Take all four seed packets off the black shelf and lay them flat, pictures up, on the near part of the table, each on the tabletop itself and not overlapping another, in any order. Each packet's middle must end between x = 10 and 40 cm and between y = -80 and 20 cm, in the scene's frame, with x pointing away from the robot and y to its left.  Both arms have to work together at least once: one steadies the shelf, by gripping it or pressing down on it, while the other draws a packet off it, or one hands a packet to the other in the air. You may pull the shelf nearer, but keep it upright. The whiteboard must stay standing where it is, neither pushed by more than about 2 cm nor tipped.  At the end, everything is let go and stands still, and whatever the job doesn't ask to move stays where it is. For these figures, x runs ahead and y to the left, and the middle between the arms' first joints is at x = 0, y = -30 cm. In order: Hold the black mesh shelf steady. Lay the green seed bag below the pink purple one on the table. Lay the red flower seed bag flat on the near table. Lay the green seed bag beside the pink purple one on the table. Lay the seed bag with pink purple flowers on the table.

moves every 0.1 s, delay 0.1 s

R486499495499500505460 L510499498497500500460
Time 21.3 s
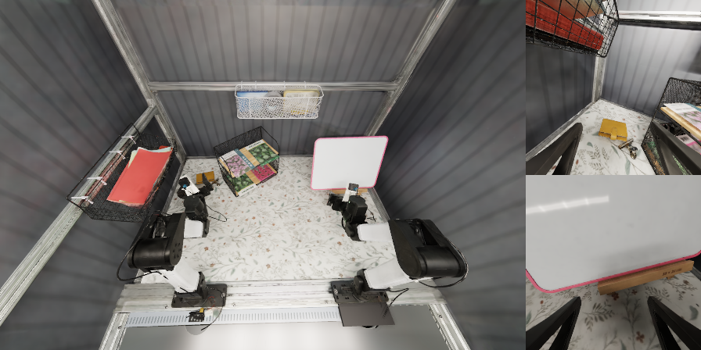C550 R597678366514542590598509481088 L418650373463494593592481535088

R471498490498500509460 L520497497495500500460
R460497485497499513460 L527494495493500500476
R469496487497501512480 L521491494495499500500
R473500488496504513489 L517493494494497501500
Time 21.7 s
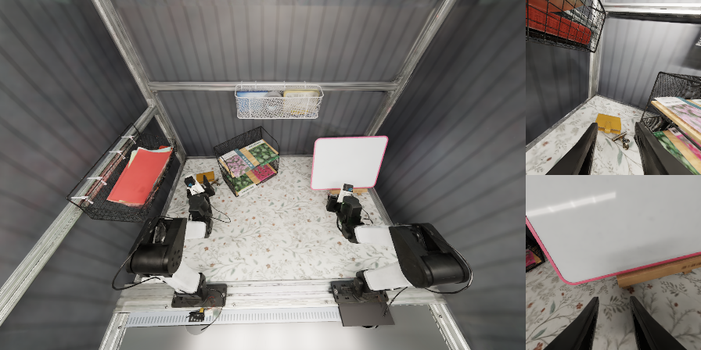C550 R586677363505543590597518486030 L426649373466499594593483533046

R471504488494504514500 L518497494492497501500
R462502488494503516500 L522495494491497501500
R472497493497504514500 L518491496494498501500
R472493497498505515500 L517489496495497501500
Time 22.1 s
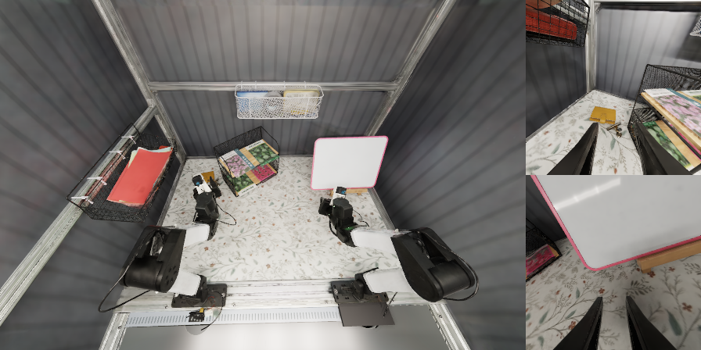C550 R574679359498550587595529486030 L435649371467506594593486534046

R469493500498506515500 L518492495493496500500
R460493500497504517500 L522492494492496500500
R469494501498504514500 L518490495495497500500
R471499501496505514500 L515491495495496500500
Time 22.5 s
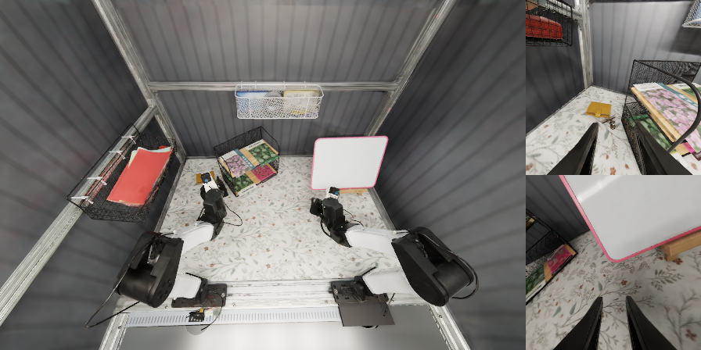C550 R562677358491551586589542485030 L443648370466513593593490535046

R469503502495505514500 L517493494493496500500
R460502503495504516500 L522490494493497499500
R468500504497504513500 L518488494495497498500
R469500505497504514500 L515489493495496499500
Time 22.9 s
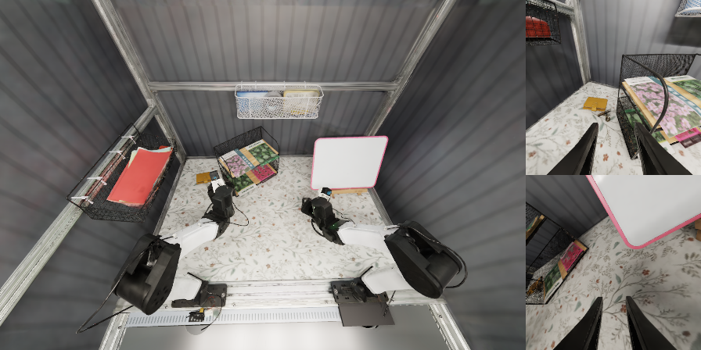C550 R552679358485553583584551482030 L450647369466519592593494536046

R467500506496504514500 L516492492494496499500
R459500508496503516500 L521491492493496499500
R466499507497503513500 L518491494495497499500
R466501507497503514500 L514492494494496499500
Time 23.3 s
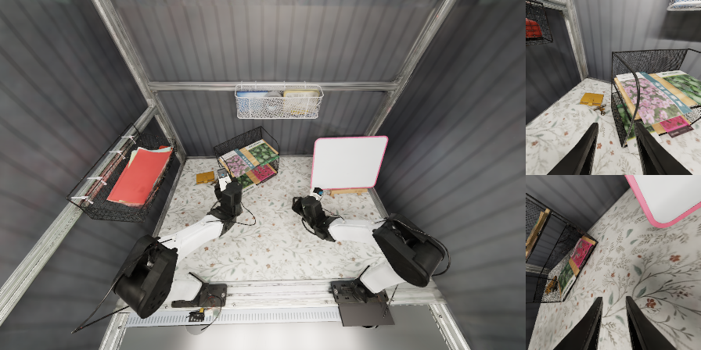C550 R540680359478554581576561480030 L458645368466525591593496536046

R464501508496503515500 L514496493493496500500
R456500511496502516500 L518497493492496500500
R463498510498502514500 L515499494494497500500
R463498509498501515500 L507503495495497501500
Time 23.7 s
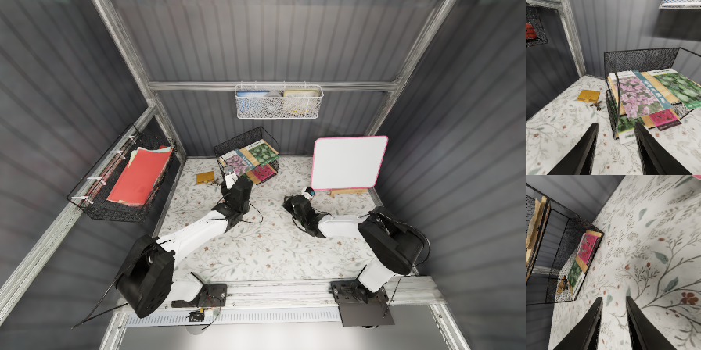C550 R527681362472554579567570475030 L466642367466530589593497536046

R461500510497501516500 L499504495496496501500
R453500512497500518500 L499500497497497501500
R459498510498500515500 L499497499499497500500
R460498510498500515500 L500495500
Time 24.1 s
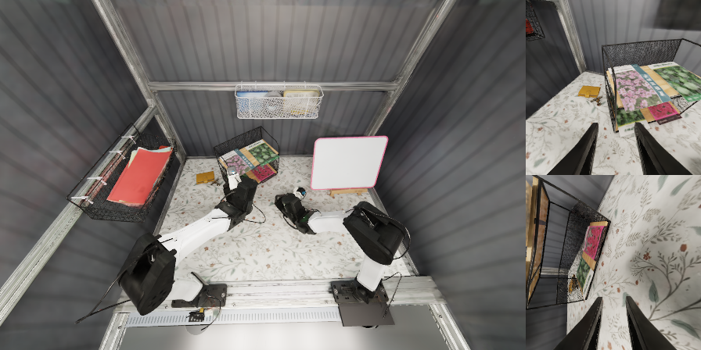C550 R518683364467553578558577473029 L466644366465534587593499538046

R459498511497500516500 L500496500
R453499514497500518500 L499496500
R460500510497500515500 L499495500
R463500508497499514500 L499495501
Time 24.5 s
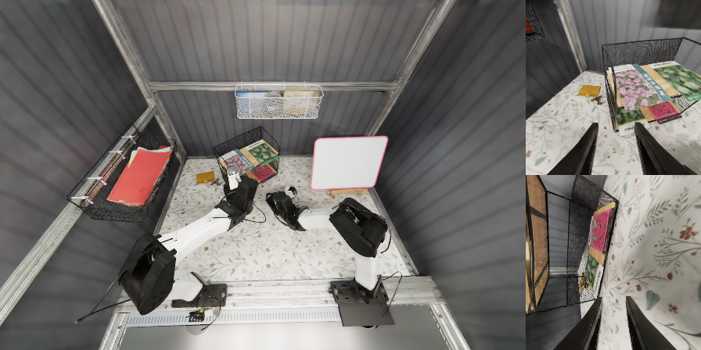C550 R506684368460550577547583470029 L466644365465534587593500538046

R467499507497500513500 L500495501
R467499509498500513500 L500497500
R470500507498499511500
R475500505499499509500
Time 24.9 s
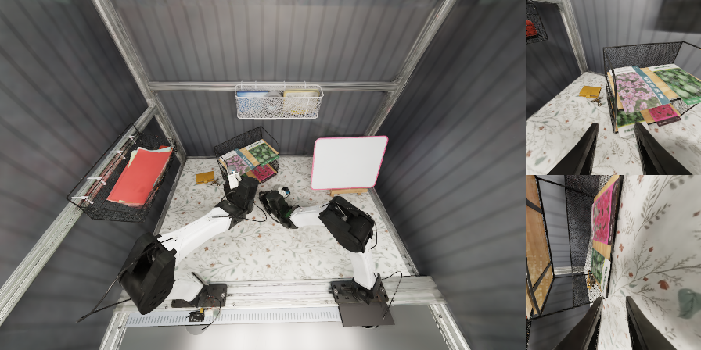C550 R496685370454547575536587468029 L466643366463533587592499539046

R479499504499499508500
R482498504499500507500
R483498503500499506500
R484499503500499505500
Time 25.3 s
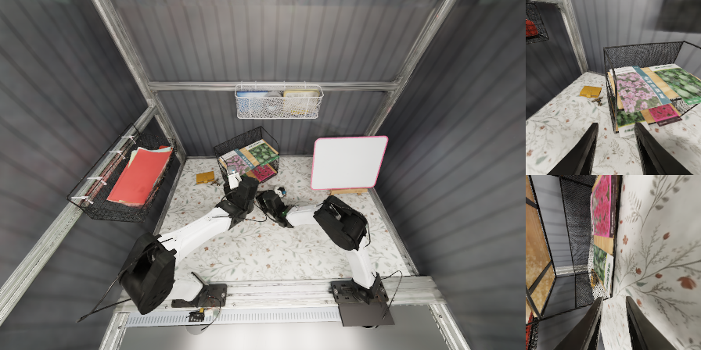C550 R492686371451546575532589466029 L466643365463533587592499540046

R485500503500499505500
R484500503499499505500
R486500502500499504500
R489499501500499503500
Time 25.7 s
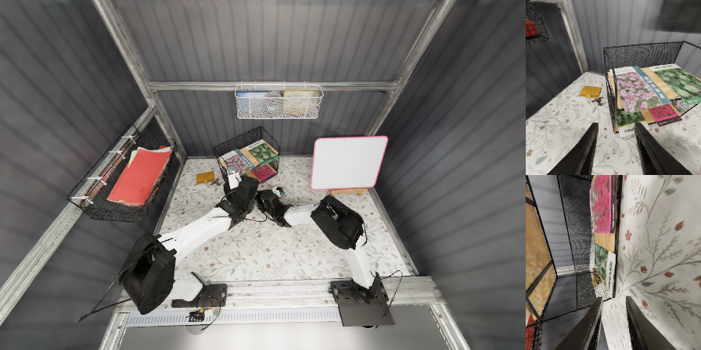C550 R489686372450545574529589466029 L466643365463533587592499540046

R491500500
R493500501
R493500501
R493500501
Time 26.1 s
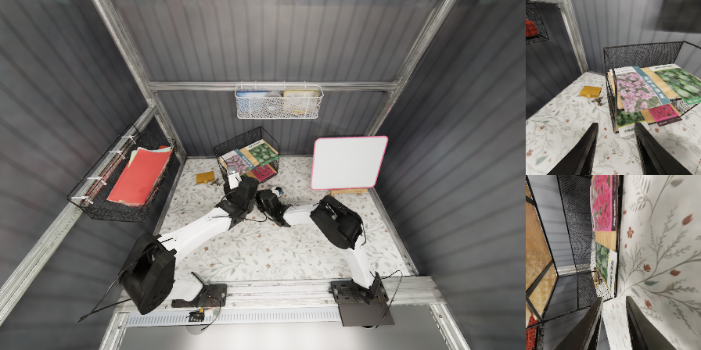C550 R488686372449544574528590466029 L466643365463533587592499540046

R494500500
R496500499
hold
hold
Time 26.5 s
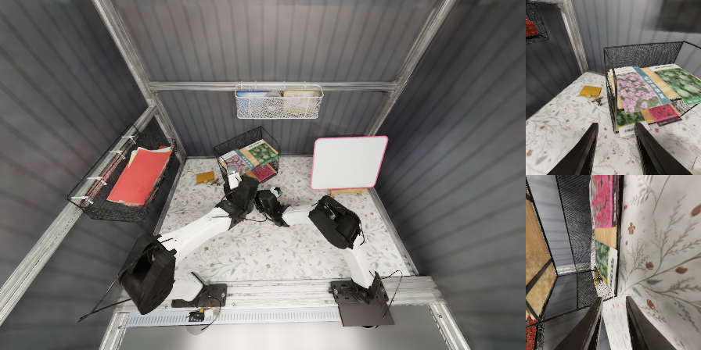C550 R487686372448544574527590466029 L466643365463533587592499540046

hold
hold
R496508508 L494500514500500500494
R491516514 L489500528500500500494
R490520516 L489499534
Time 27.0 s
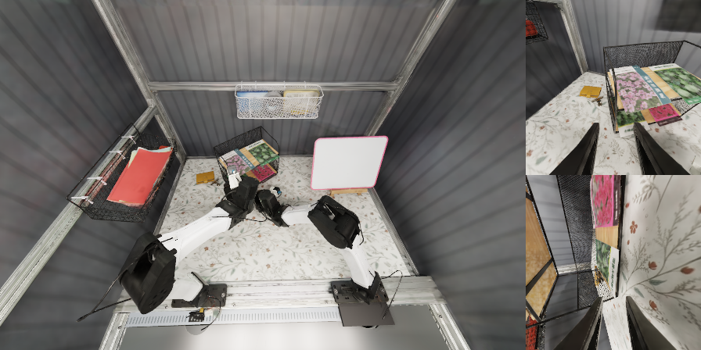C550 R485686373448543574527590467029 L465644367463534586592500540042

R492519517 L489495536
R491513519500499500500 L493492534503503498500
R489504522 L496491527503503498460
R491503523 L499493519503503499460
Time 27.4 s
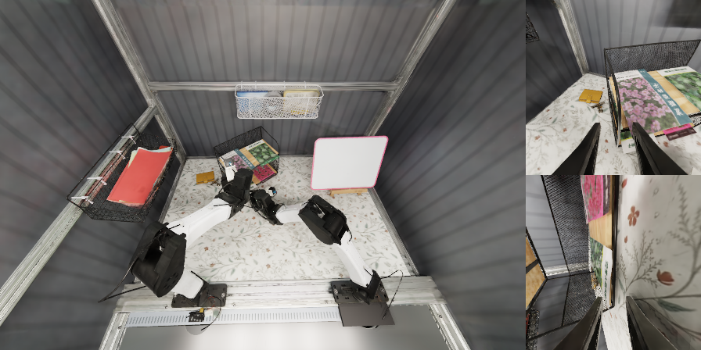C550 R480692378446542573526591467029 L460645376461535585591501542029

R496504519 L502494510502503499483
R498507515498501496500 L501495506
R502509508498500496500 L502495504
R505508504498500496500 L503496503
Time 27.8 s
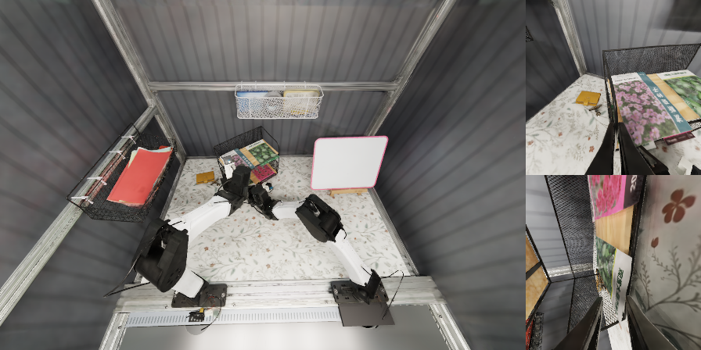C550 R475690384445539574524592469029 L460645379462535586591499541004

R507499502502500499471 L503496503
R508490503506501502471 L503496502
R508482503510501505490 L502496503
R508478502512501506500 L501496502
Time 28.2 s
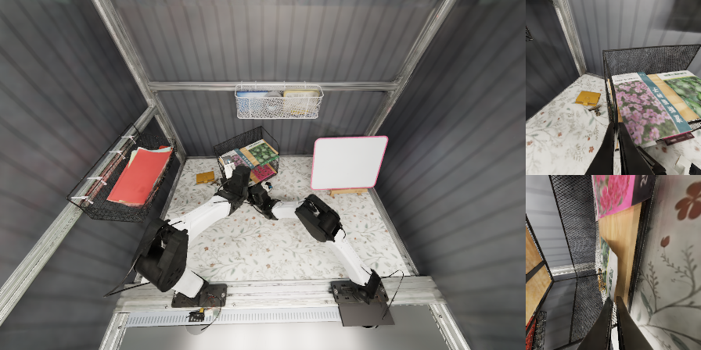C550 R475689384444535575521594472004 L460645379462535586591498541004

R512479499510501504500 L501496502
R515481496508501502500 L501496502
R524476487507502502499 L501496502
R530468480507502503499 L501496502
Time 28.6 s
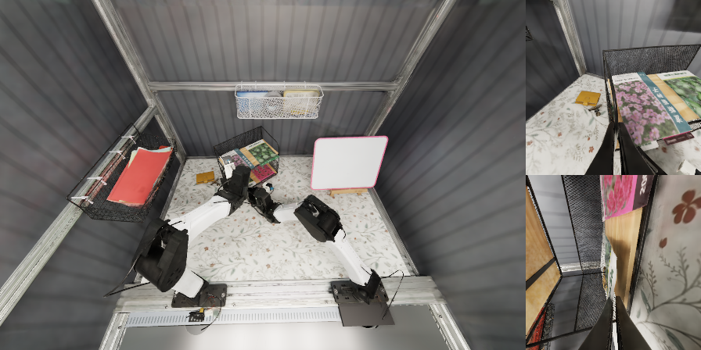C550 R477688383442529576518596478002 L460645379462535586591498541004

R530465481507502503499 L501496502
R528465479507502503499 L501497502
R528466476507502504499 L501497501
R532470470506502503499 L501497501
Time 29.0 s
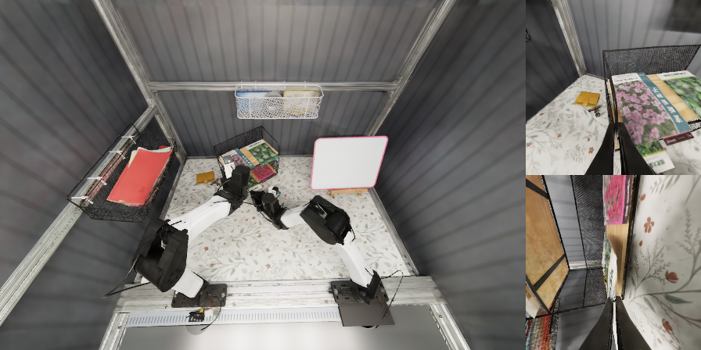C550 R486686373442528577518596479002 L460644379463534586592498540004

R524471479506503503499
R521470477506502503500
R522471474506502503500
R529475467505502502500
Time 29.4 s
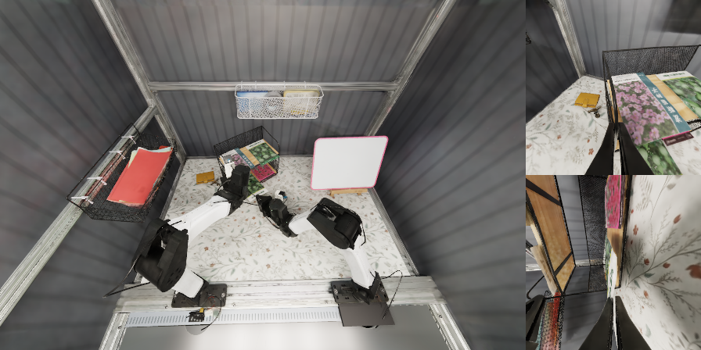C550 R494683365442526577517596480002 L460644379463534587592499540004

R524476475505502502500
R522476479505503503500
R520478482505503503500
R521481481504503502500
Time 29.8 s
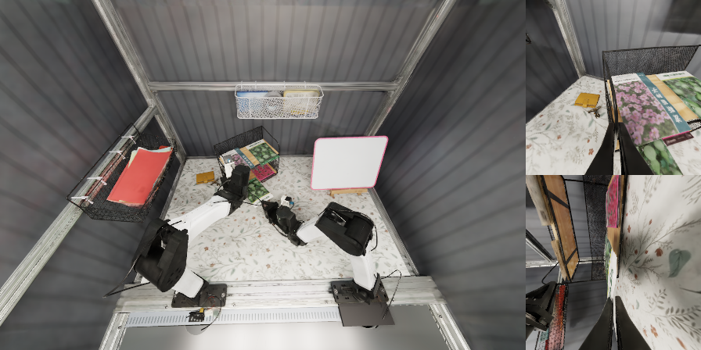C550 R500681356442525577517597481002 L460644379463534587592499540004

R518481483504502502500
R515481487504502502500
R514483489504502502500
R512485491503502502500
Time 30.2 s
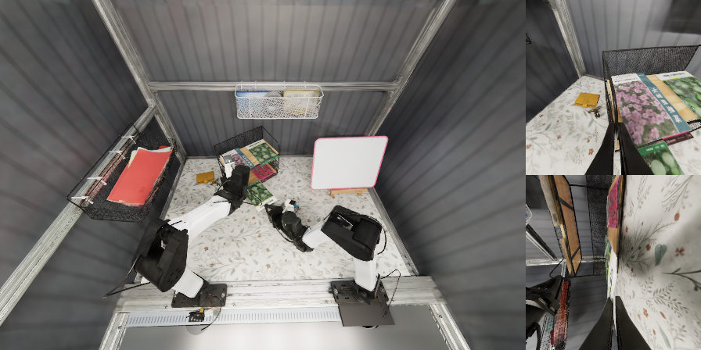C550 R503679351442524578516597482002 L460644379463534587592499540004

R511486493503502502500
R511486494503502502500
R511486493503503502500
R511486492503503501500
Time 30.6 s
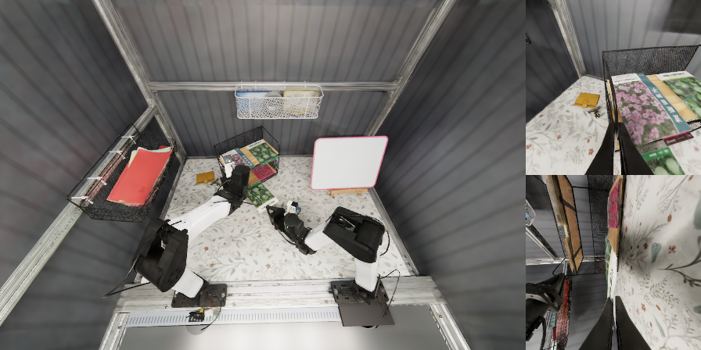C550 R505679349442524578516597482002 L460644379463534587592499540004

R510486493502502501500
R509487496502502501500
R508488498502502501500
R508491499502502501500
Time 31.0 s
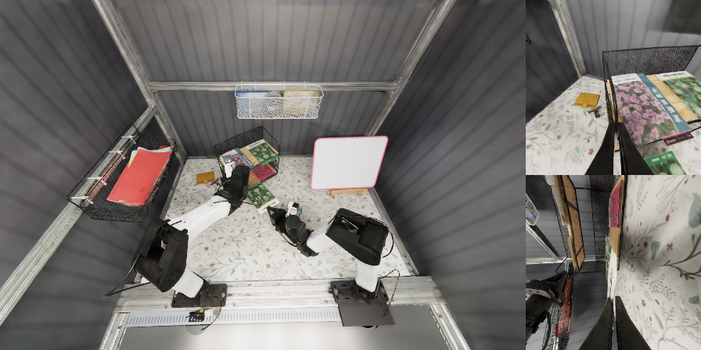C550 R505678348442523578516597483002 L460644379463534587592499540004

R508492499502502501500
R508492499502502501500
R506491500
R504492501
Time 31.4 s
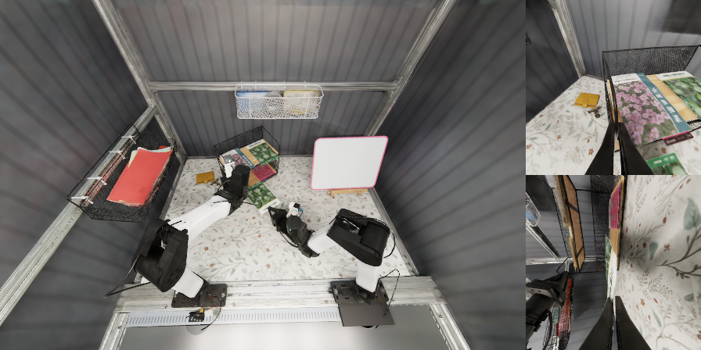C550 R507677347442523578515597483002 L460644379463534587592499540004

R502496501
hold
R501502500
R501502500
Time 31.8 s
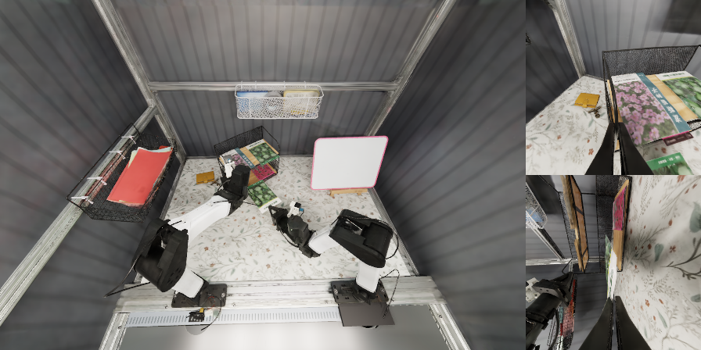C550 R507675347443521579514598484002 L460644379463534587592499540004

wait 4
R491503487497496497500 L499500499500500500525
R483506474494491494500 L499499499500500500525
R477508464492488492500 L500499500501500498518
R475511459490486491500 L503499495501500497500
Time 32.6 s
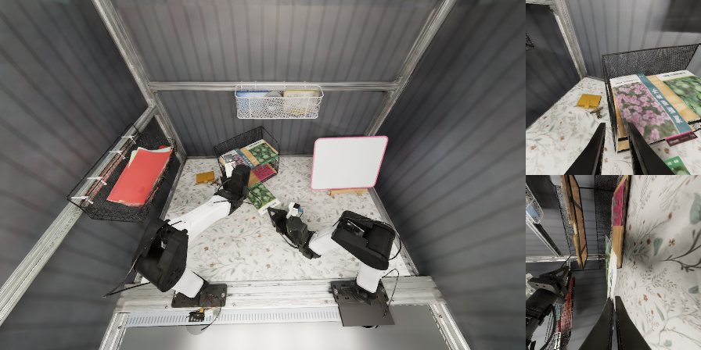C550 R505675344440523577517597484002 L460643379462533586592502540027

R475517458488486489500 L504499490501500496500
R476519459487486489500 L506497486501500497500
R479521466489488491500 L508498473500500496500
R483521475491491494500 L509502462500499497500
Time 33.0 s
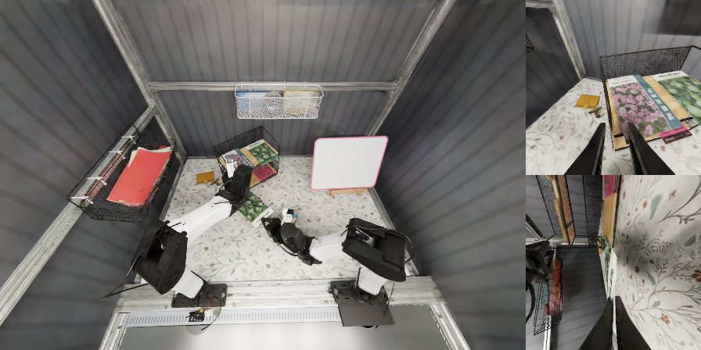C550 R498678331433535566528594479002 L463641378463532587592501538028

R487522481492493495500 L509507457499499497500
R490522488494495497500 L492514459498503498540
R492524492495496498500 L476518462497506498540
R493521495496498498500 L471518469497507499540
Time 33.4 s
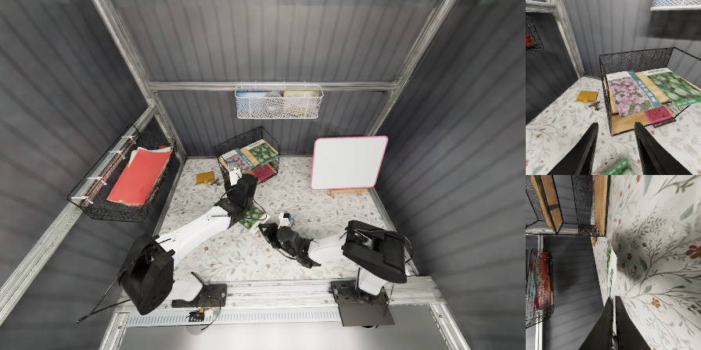C550 R496682326431541560534591477002 L466640366467531589594500535057

R493513496497498500500 L470512479499512497521
R493507497498499501500 L471511486500516497512
R493505497498499502500 L467515486499519497500
R494506497498499501500 L481512490499518497500
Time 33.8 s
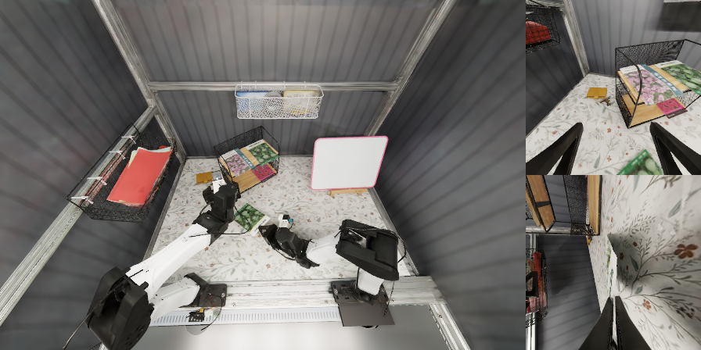C550 R495685326431542559535590476002 L449643357473533590596501529087

R494509497497499500528 L485510490500521497500
R494511498497499500528 L484513490499523498500
R494513498496499499518 L480517487499523498500
R493516498495499498500 L492513490499520497500
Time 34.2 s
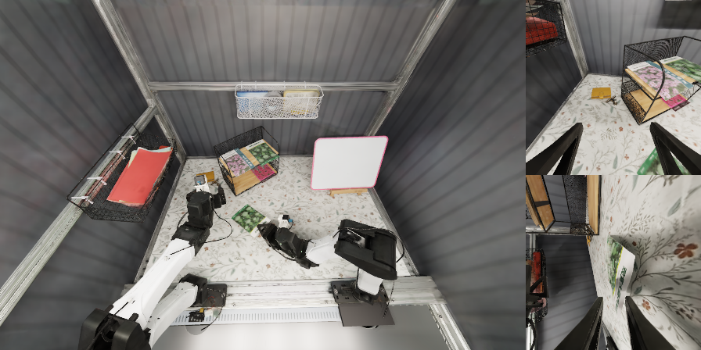C550 R495686326432543559536590476028 L439644354482533593598500519087

R493517499495499498500 L508512494499519497500
R498515495495499498500 L516512497498516497500
R504514490495499497500 L514513497498512497500
R512506484495499498500 L509512497498507496500
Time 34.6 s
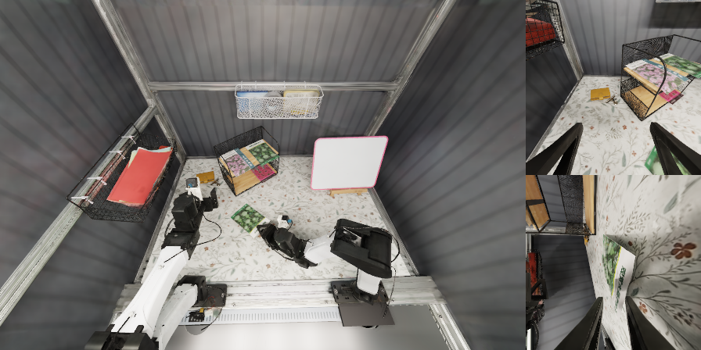C550 R495688326432544559536590475029 L437644353494532594600500506087

R518499479496499498500 L507512496498505496500
R515479486497499499500 L505511496498504496500
R508464496 L505512496498503497500
R503473501 L504509497498502497500
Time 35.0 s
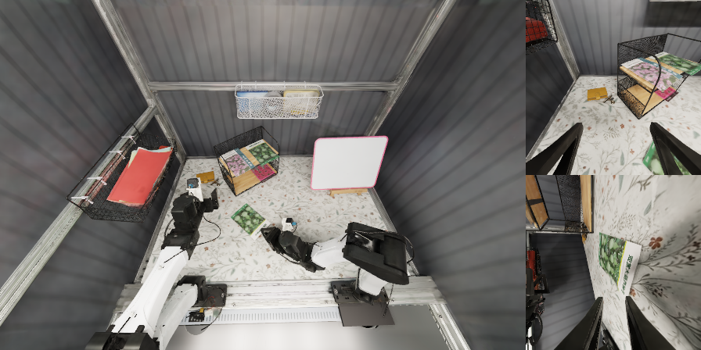C550 R500682322431544557536590475029 L438645352497533594600500503087

R505491515497502498500 L503505499499502497500
R507508529496503496500
R509512536496504496500
R505512538497503497500
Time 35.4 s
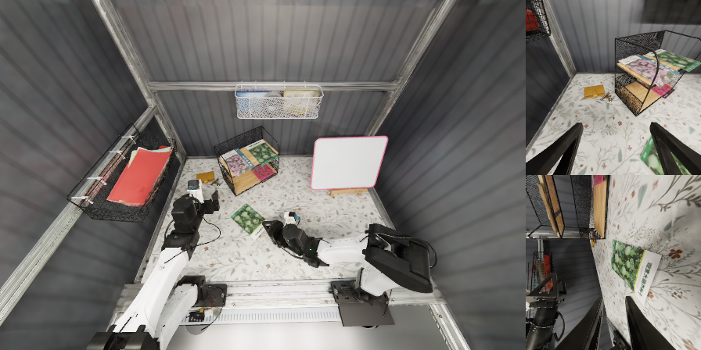C550 R502677328433543560534590473029 L438647352500534594600498501087

R502512537497501498500
R502513540498501498500
R501511531
R500509530498500499500
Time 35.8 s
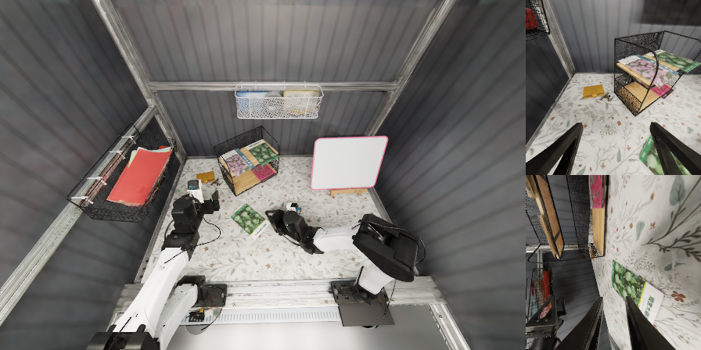C550 R506680343438545564534589470029 L439647352500534594600497501087

R499508533499500500500
R500509540499501501500
R502510533
R501509532499500500500
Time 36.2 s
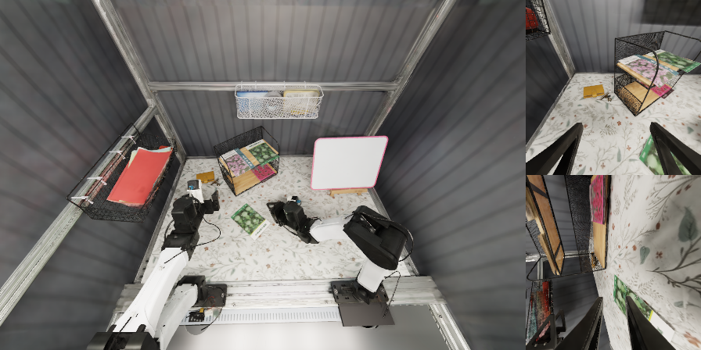C550 R507681353440545566533589469029 L438647352500534594600497501087

R500507535500500501500
R500508542500501501500
R502510534
R502510533499501500500
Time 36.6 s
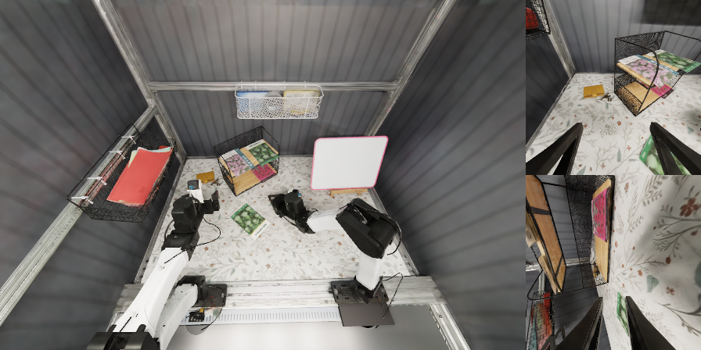C550 R509682364442544569531590468029 L438647352500534594600497501087

R501511534498501501500
R502512541498502501500
R504514534497501500500
R504516531497501499500
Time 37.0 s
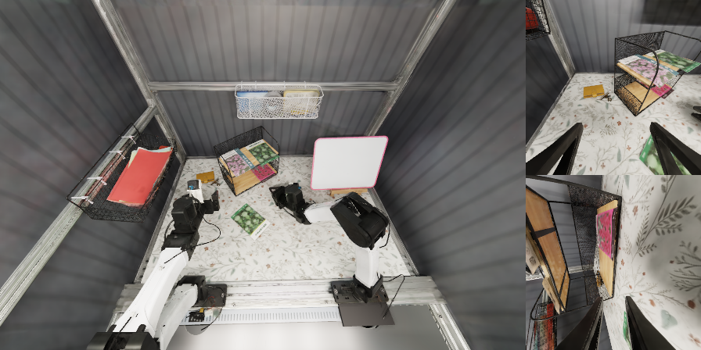C550 R511682377444541572527591469029 L438647352500534594600497501087

R502516527497501499500
R501517527497500499500
R502517524496500499500
R502517520496500499500
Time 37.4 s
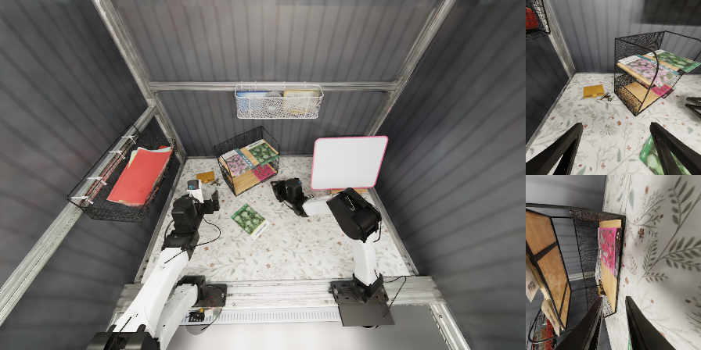C550 R513683387447540575526591469029 L438647352500534594600497501087

R501516516496500499500
R500516512496499499500
R500516510496499499500
R500515510496499499500
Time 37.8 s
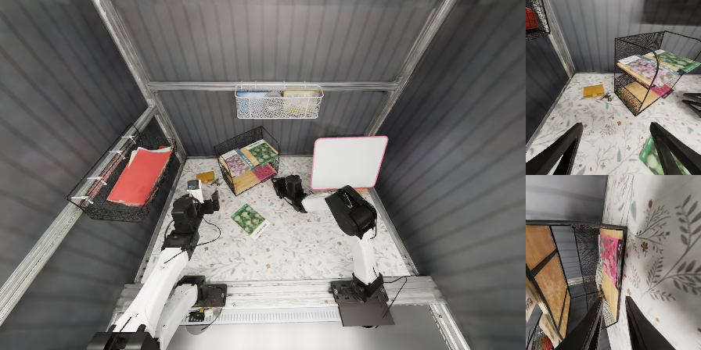C550 R514684392448541575525591468029 L438647352500534594600497501087

R500515510496500499500
R500515510497500499500
R500516509497499499500
R500516506496499499500
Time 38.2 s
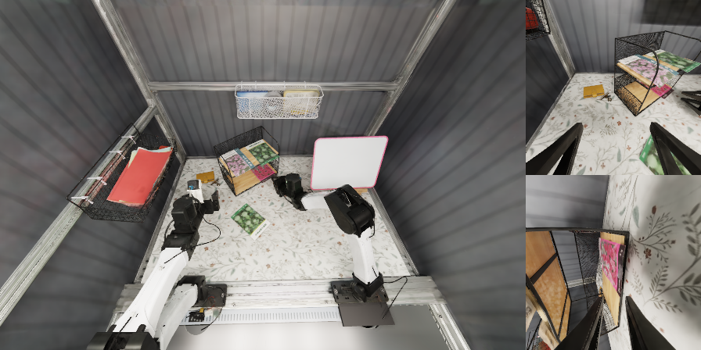C550 R514684394449540576525591468029 L438647352500534594600497501087

R500515504496499499500
R499514502496499499500
R498513502497499499500
R498513502497499499500
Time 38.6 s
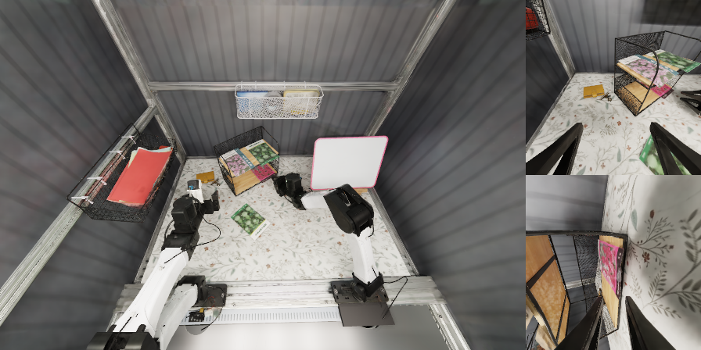C550 R514685395449541576525591468028 L438647352500534594600497501087

R499512501497499499500
R500509499
R500504500
hold
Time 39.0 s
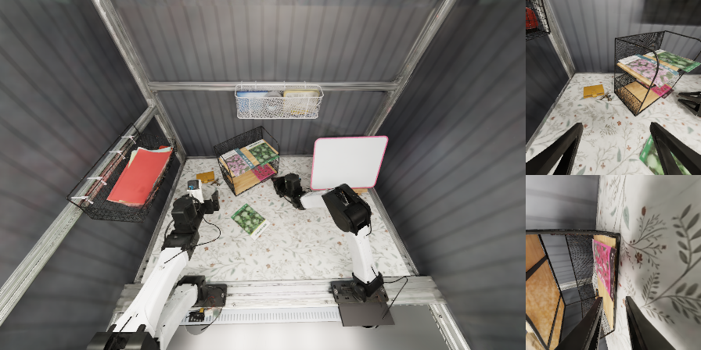C550 R514688395449544574527590465028 L438647352500534594600497501087

hold
hold
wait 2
R496510508
R491518516500502500500
